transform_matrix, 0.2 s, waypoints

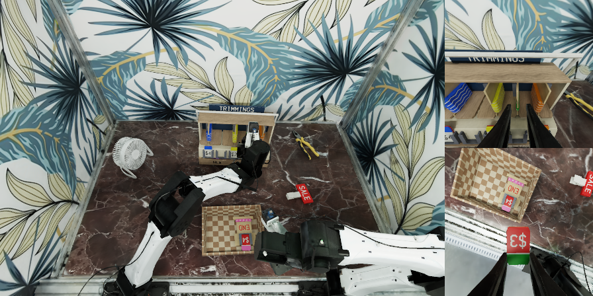R 76 -113 174, 27 7 -96, 41 -91 5, 31. L 495 -69 182, 98 -7 -19, -6 -100 2, 22. Camera -115 58 879, 62 -2 -78, -1 -100 2
right matrix: 0.871 0.408 0.274 0.076 0.404 -0.912 0.074 -0.113 0.280 0.046 -0.959 0.174; gripper: 0.031
left matrix: 0.193 -0.063 0.979 0.495 0.012 -0.998 -0.067 -0.069 0.981 0.025 -0.192 0.182; gripper: 0.022

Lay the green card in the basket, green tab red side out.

right matrix: 0.873 0.404 0.273 0.076 0.396 -0.914 0.086 -0.113 0.284 0.033 -0.958 0.174; gripper: 0.020
left matrix: 0.209 -0.056 0.976 0.498 -0.014 -0.998 -0.054 -0.070 0.978 -0.002 -0.209 0.176
